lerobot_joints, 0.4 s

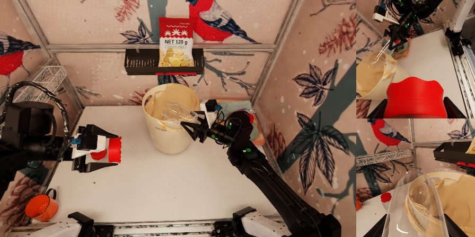R joints 18 61 50 10 -37 4, 302 -99 359, 57 82 -3, 82 -57 -10, 65. L joints -24 60 100 -79 43 58, 131 124 431, 24 -84 -48, -91 -2 -42, 66. Camera -127 -40 841, 67 -3 -74, -3 -100 1
{"right_j1.pos": 18.3, "right_j2.pos": 61.0, "right_j3.pos": 49.7, "right_j4.pos": 9.5, "right_j5.pos": -37.1, "right_j6.pos": 3.8, "right_grip.pos": 69, "left_j1.pos": -23.6, "left_j2.pos": 60.1, "left_j3.pos": 100.4, "left_j4.pos": -79.0, "left_j5.pos": 43.3, "left_j6.pos": 57.6, "left_grip.pos": 70}

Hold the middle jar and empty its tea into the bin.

{"right_j1.pos": 23.6, "right_j2.pos": 54.4, "right_j3.pos": 41.0, "right_j4.pos": 26.5, "right_j5.pos": -44.7, "right_j6.pos": 2.5, "right_grip.pos": 27, "left_j1.pos": -23.6, "left_j2.pos": 60.1, "left_j3.pos": 100.4, "left_j4.pos": -79.0, "left_j5.pos": 43.3, "left_j6.pos": 57.6, "left_grip.pos": 27}
